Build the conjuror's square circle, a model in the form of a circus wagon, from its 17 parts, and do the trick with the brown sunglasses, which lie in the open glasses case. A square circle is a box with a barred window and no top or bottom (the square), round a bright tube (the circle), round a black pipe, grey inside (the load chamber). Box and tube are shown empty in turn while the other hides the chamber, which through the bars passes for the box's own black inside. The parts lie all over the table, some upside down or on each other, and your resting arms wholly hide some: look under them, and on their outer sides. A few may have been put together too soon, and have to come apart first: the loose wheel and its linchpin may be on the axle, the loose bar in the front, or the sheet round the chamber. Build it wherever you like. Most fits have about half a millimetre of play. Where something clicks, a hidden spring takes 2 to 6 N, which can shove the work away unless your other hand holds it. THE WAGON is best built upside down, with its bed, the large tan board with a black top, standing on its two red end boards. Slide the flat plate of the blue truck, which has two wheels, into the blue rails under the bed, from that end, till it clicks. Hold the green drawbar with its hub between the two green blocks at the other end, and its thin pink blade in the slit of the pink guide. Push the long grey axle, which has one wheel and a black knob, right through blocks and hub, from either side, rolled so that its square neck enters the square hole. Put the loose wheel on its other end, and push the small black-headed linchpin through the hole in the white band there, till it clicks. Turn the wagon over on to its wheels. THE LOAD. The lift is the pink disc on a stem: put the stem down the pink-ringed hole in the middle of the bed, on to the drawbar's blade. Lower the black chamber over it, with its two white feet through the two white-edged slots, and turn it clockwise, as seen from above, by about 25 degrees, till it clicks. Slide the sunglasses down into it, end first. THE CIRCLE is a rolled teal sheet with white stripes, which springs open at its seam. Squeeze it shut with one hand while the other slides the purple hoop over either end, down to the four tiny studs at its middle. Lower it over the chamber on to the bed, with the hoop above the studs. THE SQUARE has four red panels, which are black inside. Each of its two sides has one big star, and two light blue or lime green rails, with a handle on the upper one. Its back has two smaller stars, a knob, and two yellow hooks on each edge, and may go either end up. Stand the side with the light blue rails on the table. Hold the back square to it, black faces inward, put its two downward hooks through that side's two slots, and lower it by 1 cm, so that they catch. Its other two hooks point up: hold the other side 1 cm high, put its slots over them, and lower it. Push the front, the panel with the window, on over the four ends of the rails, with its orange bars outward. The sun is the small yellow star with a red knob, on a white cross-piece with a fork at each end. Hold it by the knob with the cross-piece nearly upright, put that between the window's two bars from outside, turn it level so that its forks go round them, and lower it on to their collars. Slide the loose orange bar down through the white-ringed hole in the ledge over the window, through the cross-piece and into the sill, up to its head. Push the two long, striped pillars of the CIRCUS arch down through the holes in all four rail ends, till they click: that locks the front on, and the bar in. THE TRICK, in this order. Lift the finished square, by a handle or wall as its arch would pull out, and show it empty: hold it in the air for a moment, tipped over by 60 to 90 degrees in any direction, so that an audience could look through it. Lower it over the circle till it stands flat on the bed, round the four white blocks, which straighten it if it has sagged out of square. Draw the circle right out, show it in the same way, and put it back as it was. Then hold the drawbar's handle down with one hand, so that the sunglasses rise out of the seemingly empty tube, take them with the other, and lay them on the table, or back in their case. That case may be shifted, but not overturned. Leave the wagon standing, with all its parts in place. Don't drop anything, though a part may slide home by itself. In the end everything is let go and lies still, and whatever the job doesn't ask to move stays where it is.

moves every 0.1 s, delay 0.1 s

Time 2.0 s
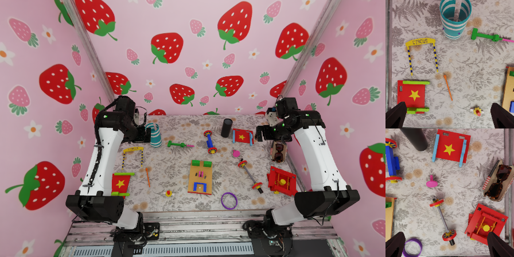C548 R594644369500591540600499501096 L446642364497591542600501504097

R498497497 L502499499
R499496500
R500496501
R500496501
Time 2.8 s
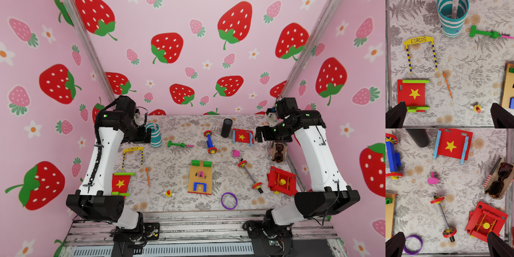C548 R594643368499592539600500503096 L446642364498591541600501502097

hold
R490509507501500500490
R481519514501499500490
R475527519501499500494
R475531523501501500490
R477532527503503499490
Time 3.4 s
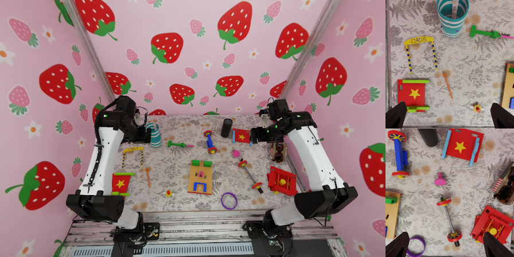C548 R586647370496592539600501508085 L446642364498591541600501502097

R477533529503503499494
R477535529503503499489
R477533530503503499490
R477533529503504499495
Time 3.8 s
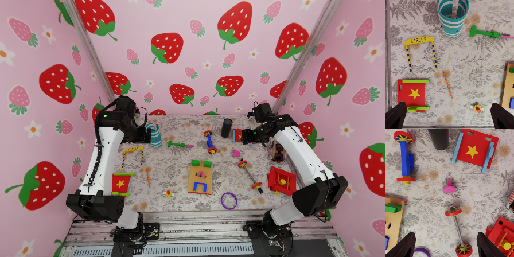C548 R577656376495591541599501511070 L446642364498591541600501502097

R477534529503503499490
R476535528503503499490
R477535527503503499494
R476535527503503499489
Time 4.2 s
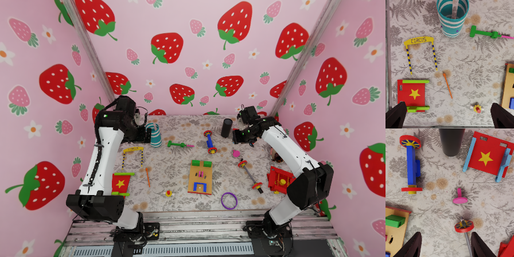C548 R567666384494590542599500513058 L446642364498591541600501502097

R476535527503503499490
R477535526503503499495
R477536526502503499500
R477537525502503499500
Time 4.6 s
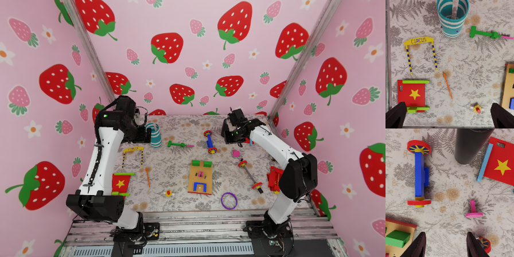C548 R557675391493590544599500515048 L446642364498591541600501502097

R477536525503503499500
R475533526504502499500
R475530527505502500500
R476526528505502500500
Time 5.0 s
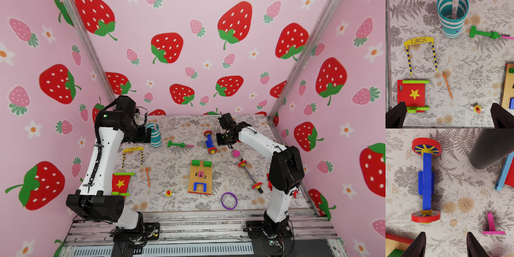C548 R550686395493590543599500516048 L446642364498591541600501502097

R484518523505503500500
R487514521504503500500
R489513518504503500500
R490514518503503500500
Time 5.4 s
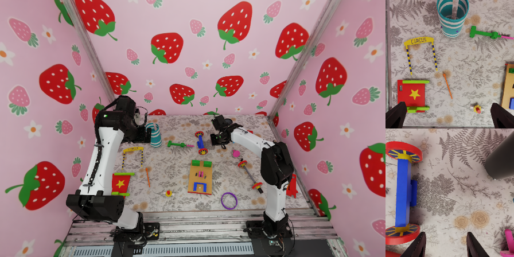C548 R543692400492589545598500518048 L446642364498591541600501502097

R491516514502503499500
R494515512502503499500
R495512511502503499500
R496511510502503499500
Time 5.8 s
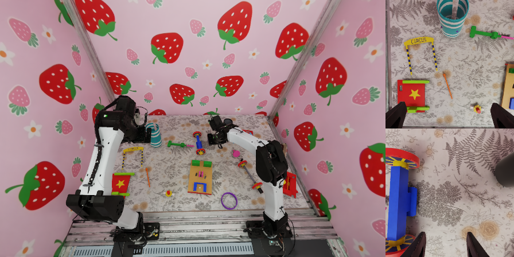C548 R540695403491589545598500518048 L446642364498591541600501502097

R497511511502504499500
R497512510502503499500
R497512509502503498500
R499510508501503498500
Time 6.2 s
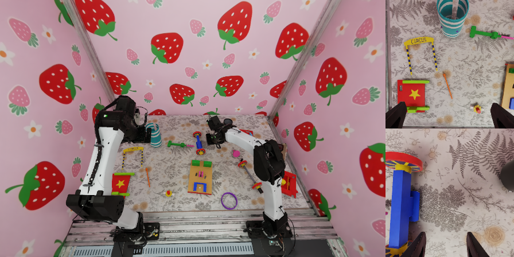C548 R538696405491588546598501518048 L446642364498591541600501502097

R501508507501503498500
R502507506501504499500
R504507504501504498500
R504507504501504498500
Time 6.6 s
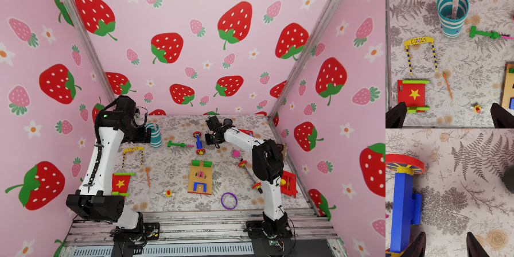C548 R537697405491588547598501519048 L446642364498591541600501502097

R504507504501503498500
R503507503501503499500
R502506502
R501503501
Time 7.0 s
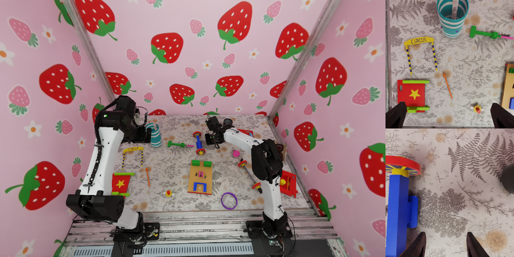C548 R537698407493587548599499516048 L446642364498591541600501502097

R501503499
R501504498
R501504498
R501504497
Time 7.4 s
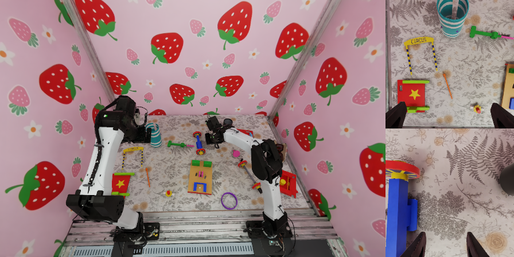C548 R537698407493587549599499515048 L446642364498591541600501502097

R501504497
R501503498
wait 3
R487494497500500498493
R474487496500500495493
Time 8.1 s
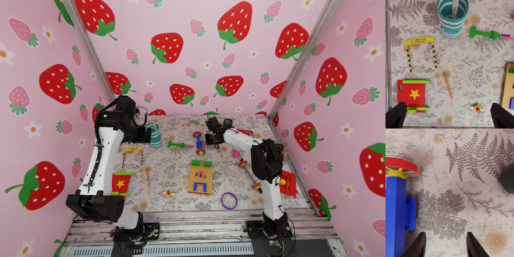C548 R537699407494587548599499515047 L446642364498591541600501502097

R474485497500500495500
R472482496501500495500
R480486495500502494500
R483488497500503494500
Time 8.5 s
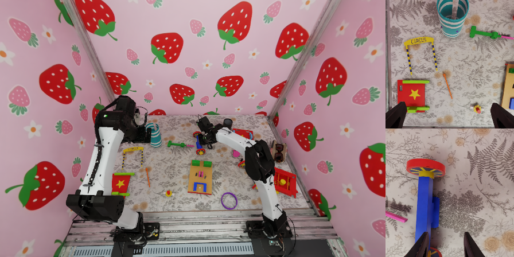C548 R526695405496587549598494518042 L446642364498591541600501502097

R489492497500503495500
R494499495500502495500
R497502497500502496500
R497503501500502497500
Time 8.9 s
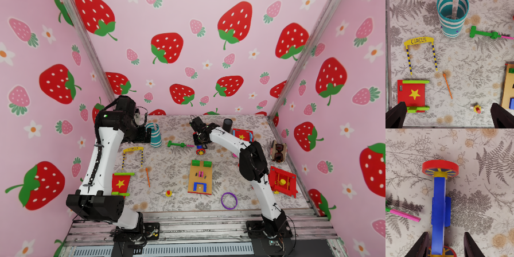C548 R521696403500588548598490517042 L446642364498591541600501502097

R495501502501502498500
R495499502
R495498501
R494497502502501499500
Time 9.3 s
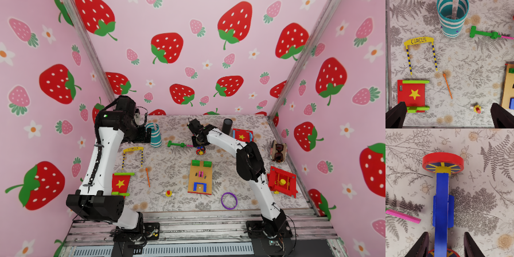C548 R520699403502588547598488517042 L446642364498591541600501502097

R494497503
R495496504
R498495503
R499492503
